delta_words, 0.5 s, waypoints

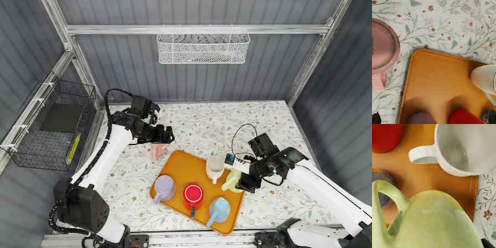R 207 738 327, -38 91 15, 36 -1 93, 77. L -103 661 458, 39 86 33, 92 -33 -22, 97. Camera 882, -1 78 63, 100 1 0

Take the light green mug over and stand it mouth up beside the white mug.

R left 8 up 86 near 13 tipaway 9 ccw 4 tipleft 23 close 41 L right 32 up 67 near 45 tipnear 7 tipright 23 open 1
